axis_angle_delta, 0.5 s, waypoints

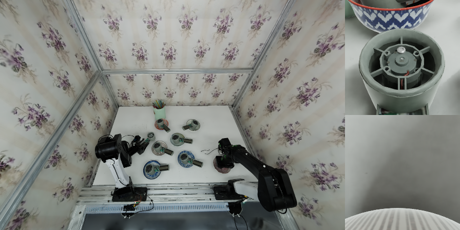R 158 -282 28, 0 0 -100, -5 -100 0, 31. L 341 253 38, 72 -64 -27, -66 -75 0, 49. Camera -122 58 896, 65 -2 -76, -2 -100 1

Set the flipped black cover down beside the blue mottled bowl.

right position: 0.0 1.0 8.0; rotation: 0.07 0.97 -0.25 0.5; gripper: 0.0
left position: -2.0 -1.0 7.0; rotation: -0.24 0.10 -0.97 4.9; gripper: 5.0
